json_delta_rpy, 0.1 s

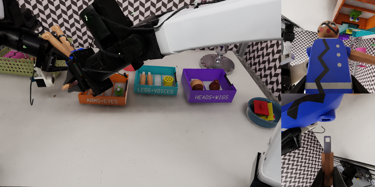R 226 121 178, 19 75 -64, -49 -49 -72, 14. L 337 130 177, -4 -92 -39, 99 2 -15, 60. Camera -157 -24 480, 76 -5 -65, -4 -100 3

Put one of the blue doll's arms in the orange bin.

{"right": {"position": {"x": -1.0, "y": 0.2, "z": -0.2}, "grip": 0.00}, "left": {"grip": 0.20}}
